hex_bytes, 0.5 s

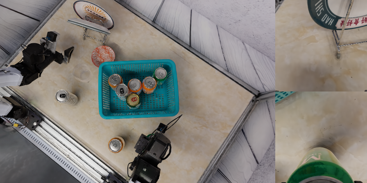R 60 849 -62, 16 94 31, 89 0 -46, 66. L -360 875 395, 41 48 77, 87 6 -50, 88. Camera 960, 0 98 18, 100 0 0

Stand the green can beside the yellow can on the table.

7668018947F17C68296F3800800800800800800000
